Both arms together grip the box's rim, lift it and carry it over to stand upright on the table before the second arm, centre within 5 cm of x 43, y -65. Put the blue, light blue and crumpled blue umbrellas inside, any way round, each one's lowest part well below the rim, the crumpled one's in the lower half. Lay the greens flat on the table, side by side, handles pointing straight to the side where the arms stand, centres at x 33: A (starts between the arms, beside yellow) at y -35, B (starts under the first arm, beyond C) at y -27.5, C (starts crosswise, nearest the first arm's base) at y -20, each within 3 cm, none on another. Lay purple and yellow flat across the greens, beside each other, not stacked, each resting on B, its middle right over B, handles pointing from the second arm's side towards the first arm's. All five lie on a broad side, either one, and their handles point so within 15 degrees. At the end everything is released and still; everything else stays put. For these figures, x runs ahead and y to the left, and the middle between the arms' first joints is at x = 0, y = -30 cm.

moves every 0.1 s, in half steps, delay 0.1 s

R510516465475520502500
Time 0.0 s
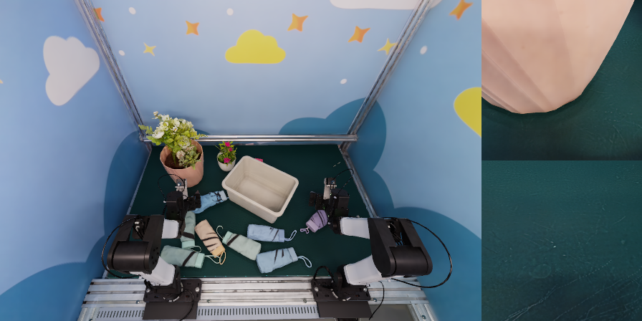C549 R597708377511553584599497489092 L439707378499545589600499501093

R522532433453540504500
R521500396435568509500
R514460375428590511500
R498440362426604521500
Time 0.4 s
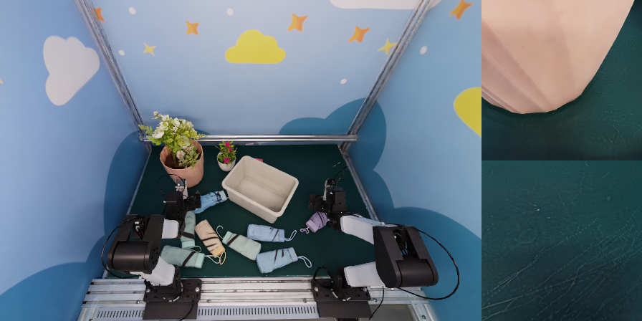C549 R596707370522570568596498471092 L439707378499545589600499501093

R491444344421616532500
R483458336421618542500
R476460337424618550500
R484468369441594542500
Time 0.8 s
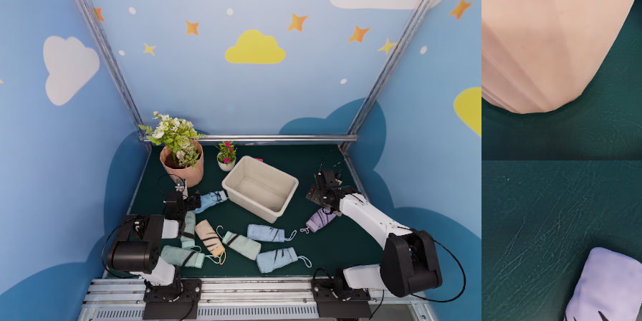C549 R591696359528589535573504432092 L439707378499545589600499501093

R490480402460568533500
R496496427471540518500
R501500451479524508500
R503498468485514504500
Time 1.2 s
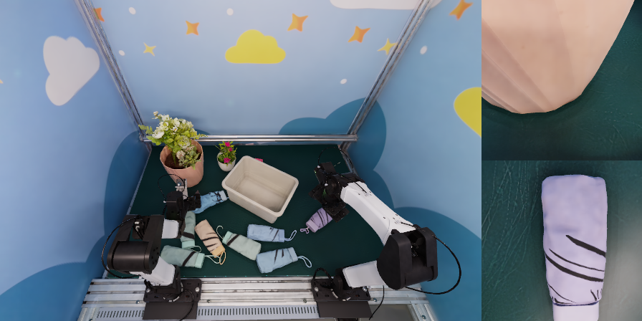C549 R589694350521596517554503416092 L439707378499545589600499501093

R504496480490508502500
R505496483491506501500
R506494485492504499500
R505496487494504499500
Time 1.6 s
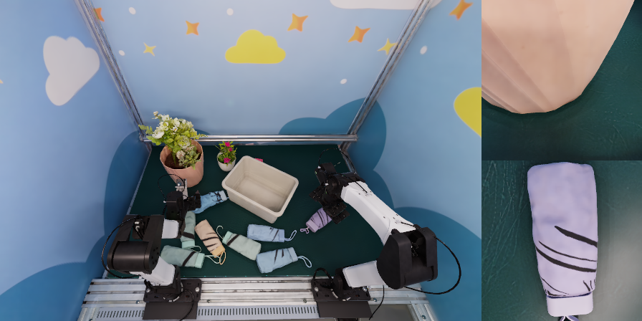C549 R589693349521597514552502414092 L439707378499545589600499501093

R504498491
R503500493
hold
hold
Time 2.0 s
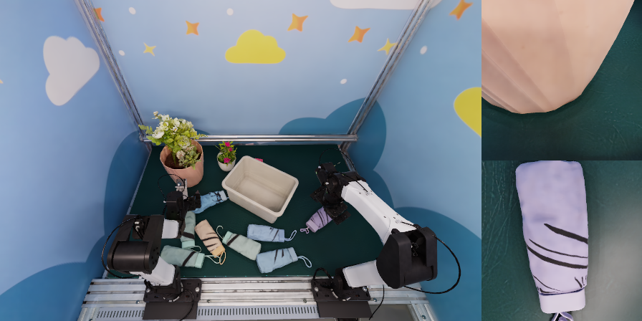C549 R589693347521597512550499414092 L439707378499545589600499501093

hold
hold
R503514519504494500500
R504528536511488500500
R513560547511484500500
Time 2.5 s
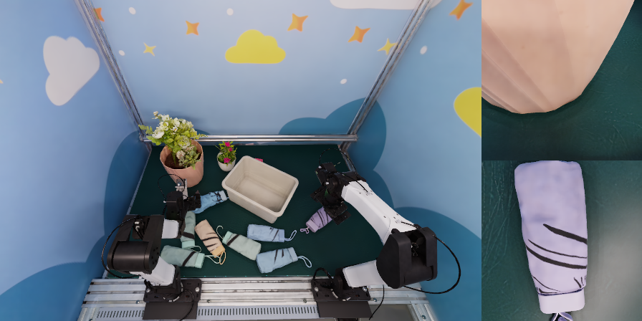C549 R590694349521597514551501414092 L439707378499545589600499501093

R518590549509480499500
R522610540505482498500
R520610535507484499500
R517596527506488501500
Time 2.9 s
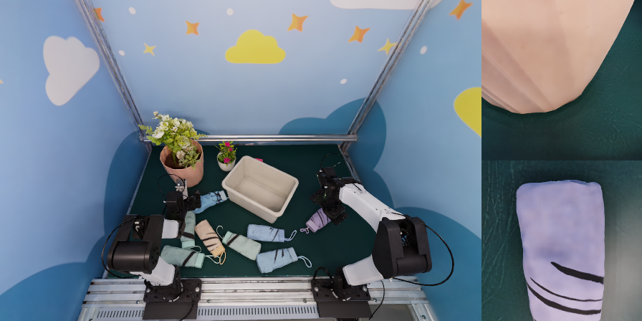C549 R594709352521597513555500416092 L439707378499545589600499501093

R513580521504492500500
R509558515503494499500
R505544504500494500500
R503528499
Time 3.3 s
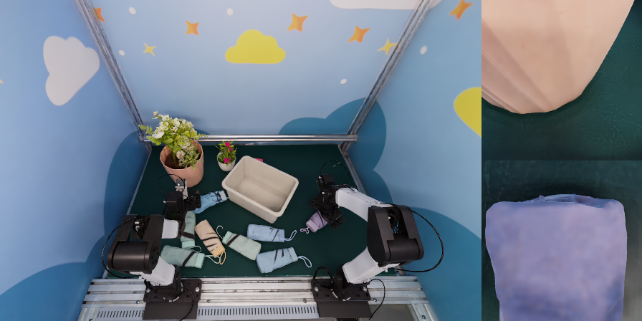C549 R596719354521597513555499417092 L439707378499545589600499501093

R501518498
R499514497
R500512496
R501512494
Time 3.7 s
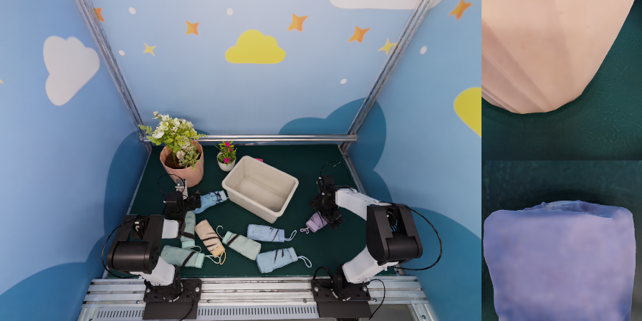C549 R596720354520597514556500417092 L439707378499545589600499501093

R499514493
R499512493
R500508496
hold
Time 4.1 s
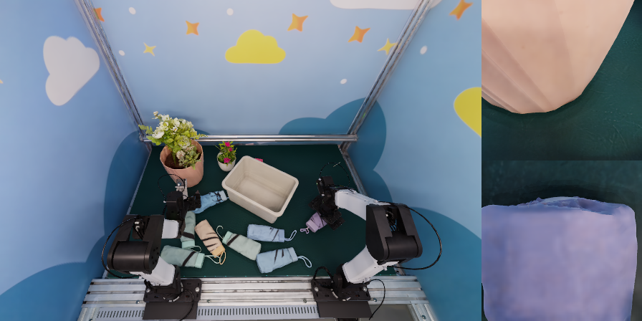C549 R596721353520597513557499418092 L439707378499545589600499501093

hold
hold
hold
hold
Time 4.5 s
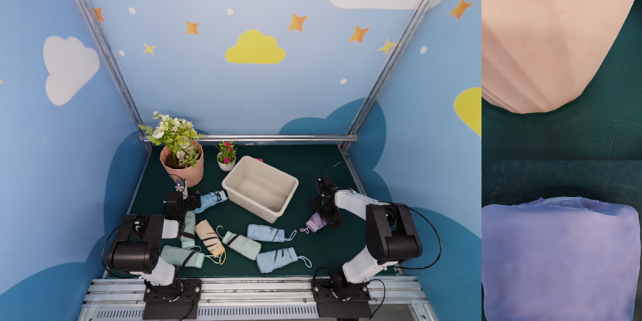C549 R596721354520597514557499418092 L439707378499545589600499501093

R500500500500500500460
R500500500500500500460
R500500500500500500460
R501500498500500500460
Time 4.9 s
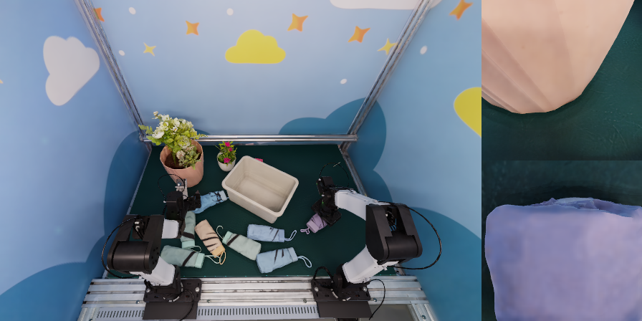C549 R596721354520597514557500418051 L439707378499545589600499501093

R501500498500500500460
R501498498500500500460
R501498498498500499460
R502478481494510498490
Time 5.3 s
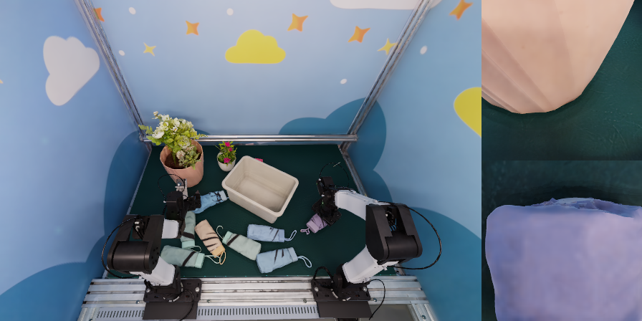C549 R596721354520597514557500418051 L439707378499545589600499501093

R502460464490518498490
R498436438493548497490
R494414423499576497490
R485422418510602496490
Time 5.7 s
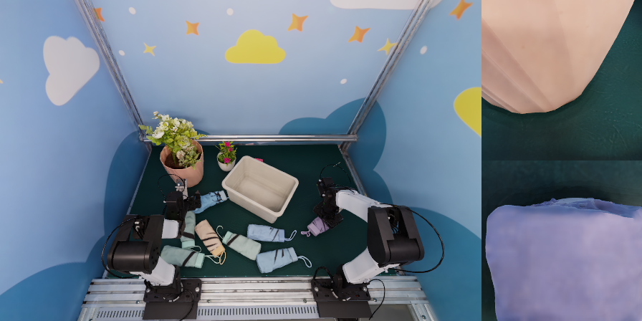C549 R595717345521598504544495410051 L439707378499545589600499501093

R481442412516620494490
R481486412511608494490
R486522411507592494490
R494542432503560493490
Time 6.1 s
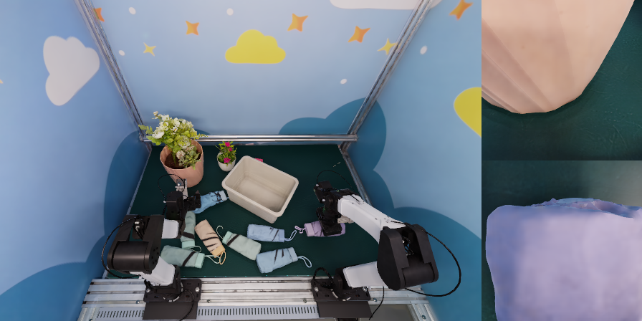C549 R591714333521598499498499400051 L439707378499545589600499501093

R499544462505534493490
R500528489507516494490
R502518501506508496490
R502506505506504496490
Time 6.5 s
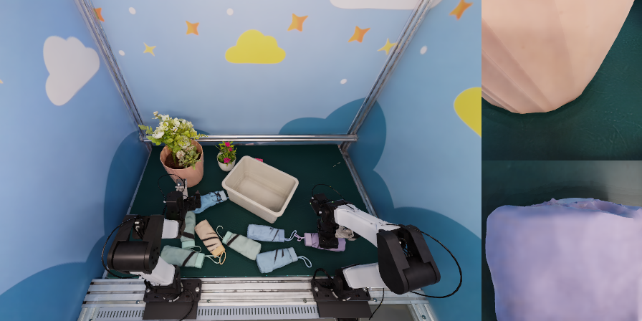C549 R590720326523597495486498401051 L439707378499545589600499501093

R503502503504504495490
R503498503
R503496503
R504496502
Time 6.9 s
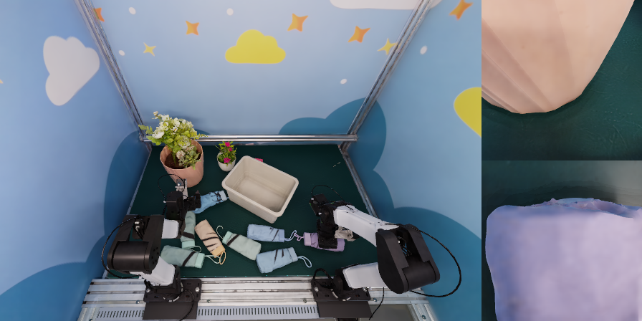C549 R590721326522597496485499401051 L439707378499545589600499501093

R504496500
R506496501
R506496501
R506496501
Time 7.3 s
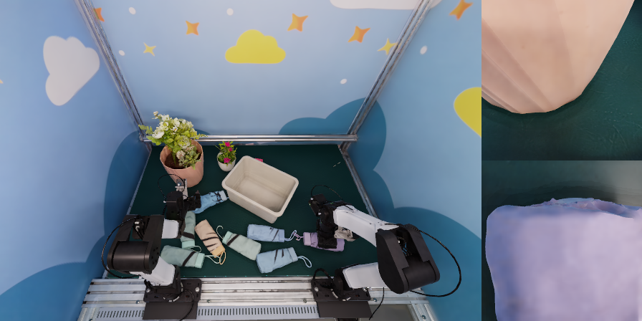C549 R590721327523597496484500401051 L439707378499545589600499501093

R504496500
hold
hold
hold
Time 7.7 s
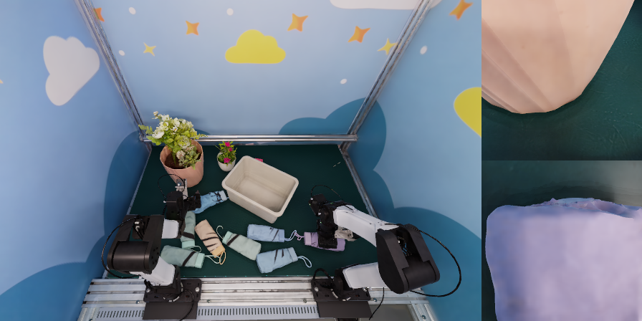C549 R591721326525597496484500401051 L439707378499545589600499501093

hold
hold
hold
hold
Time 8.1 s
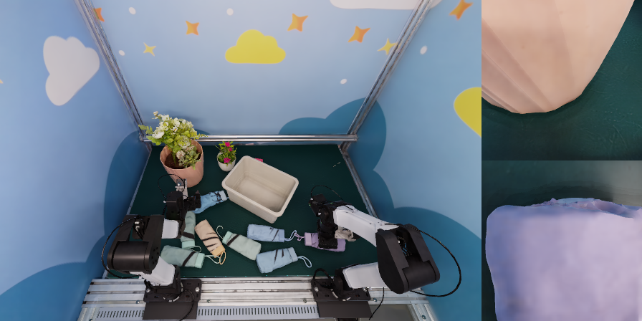C549 R591721326525597495484499401051 L439707378499545589600499501093

R498498504
R498498504500498500530
R498498504500498500530
R498500504499498502525
hold
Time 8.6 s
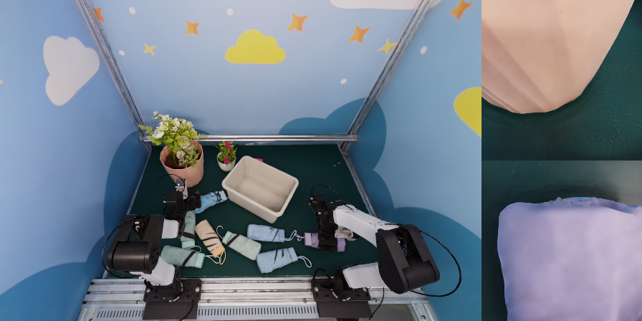C549 R591720327525597496484500401079 L439707378499545589600499501093

R499504497
R499504497
R501480483492500499500 L507506488487506499500
R505458467486498498500 L512510477477512499500
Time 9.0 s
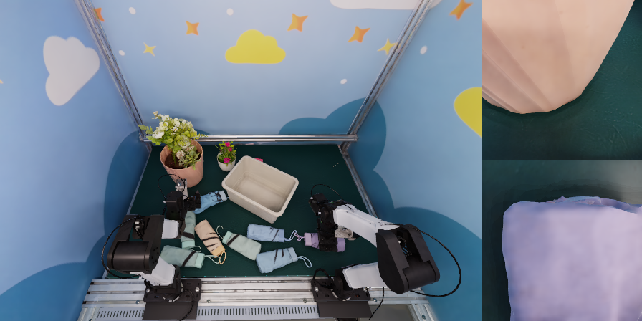C549 R591720326525597495485499401079 L439707378499546589600499501093

R504412469486490496500 L522470474471524496500
R504378476489482495500 L528426481470532494500
R495352491494460493500 L546388498476538494460
R493348497496444490500 L568384503476540496460
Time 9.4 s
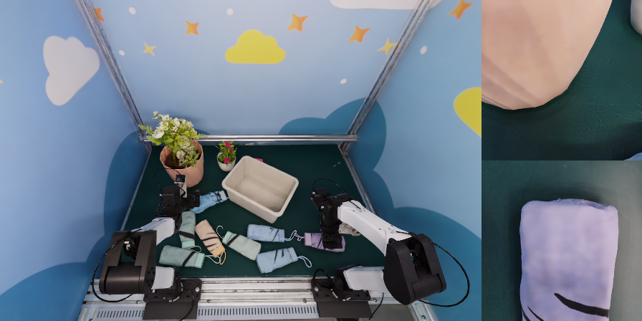C549 R590703327526597497492499400079 L442694378510551585600496491075

R475360518499428487465 L604428505472544499470
R461370536504422484465 L629460507470544498490
R431404566508418486481 L648498509470546500495
R411434590512416488500 L651518512469544502500
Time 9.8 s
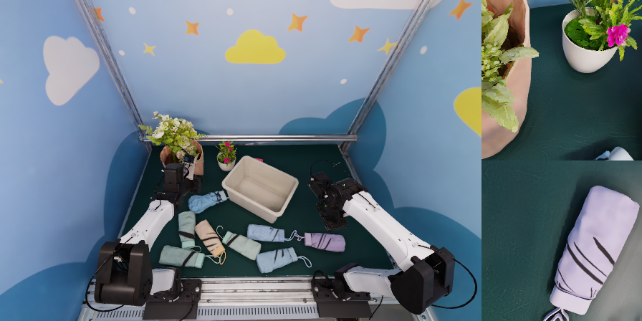C549 R581680335527595515531506405045 L461680383529557577595494469045

R394472605512416488500 L642520515472540503500
R383488617517416490500 L634510518478538501500
R383504617519422495500 L600500516487528501500
R388514615522426499500 L573496514491520501500
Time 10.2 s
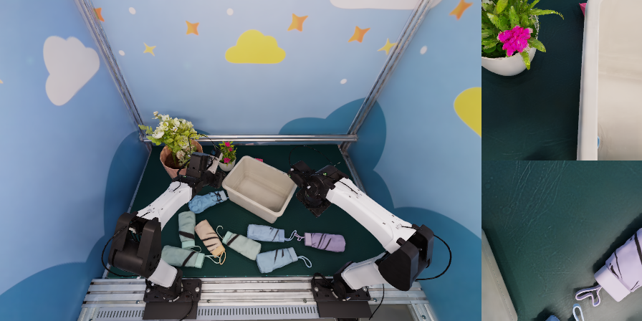C549 R564678349523593528568505427045 L483682387543565562587490451045

R417516587517448501500 L537498505495512502500
R440510564514464502500 L517498501497508501500
R462498543512480503500 L507500499
R474492530511490505500 L507500499
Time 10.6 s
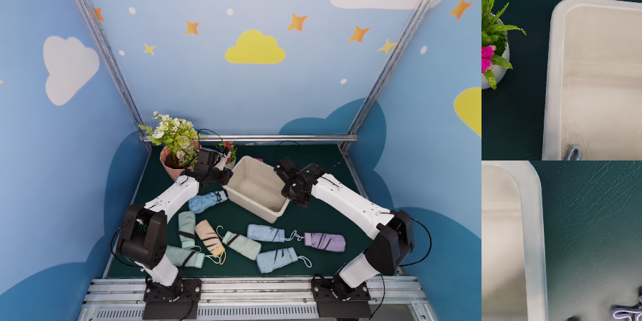C549 R555682358518592535582506443045 L487682388545567560585489449045

R482492523509494504500 L506500501
R485494520509496504500 L504498500
R486494518509498504500 L504498500
R486494518507498505500 L504498502
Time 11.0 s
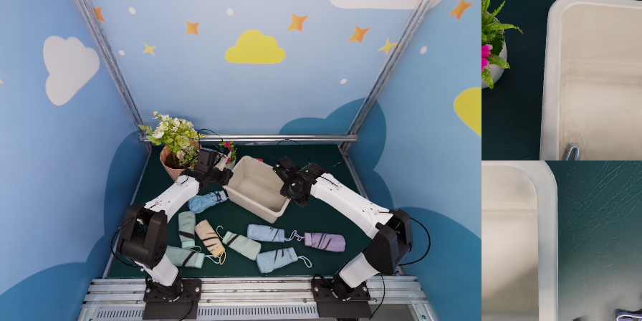C549 R555682358517592536583506445045 L487682388545567559584489447045

R489496515507500503500
R493496512
R497498507
hold
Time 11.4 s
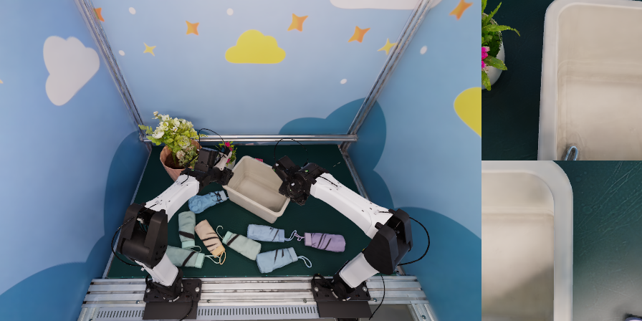C549 R553681360515591539583509446045 L488682388546567558584489447045

hold
hold
hold
R499514513501500503500 L504508515503500499500
R496528529505498504500 L511516531505500498500
